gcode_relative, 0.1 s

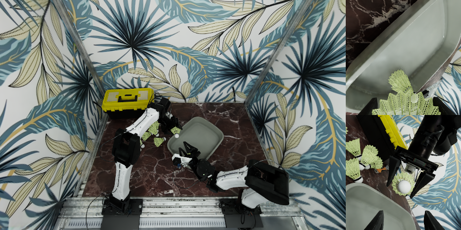R 261 -5 173, 87 50 -4, 29 -43 86, 49. L 381 24 142, -8 -61 -79, 22 -78 58, 62. Camera -88 63 897, 62 -2 -79, -1 -100 2

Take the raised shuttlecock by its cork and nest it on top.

T1 G91 G1 X1.8 Y0.7 Z0.1 A0.0 B0.0 C0.0 S50.0
T2 G91 G1 X0.0 Y0.0 Z0.0 A0.0 B0.0 C0.0 S43.9
